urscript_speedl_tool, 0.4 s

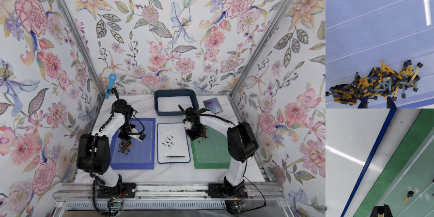R 210 813 429, 3 100 -5, 88 0 47, 6. L -202 782 415, 0 100 0, -33 0 -95, 21. Camera 873, 1 76 64, 100 -1 0

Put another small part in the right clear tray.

speedl(in_tool([-0.066, 0.104, 0.017, 0.01, -0.01, 0.27]), a=5) # right
rq_move(251) # right
speedl(in_tool([0.000, 0.000, 0.000, 0.00, 0.00, 0.00]), a=5) # left
rq_move(198) # left
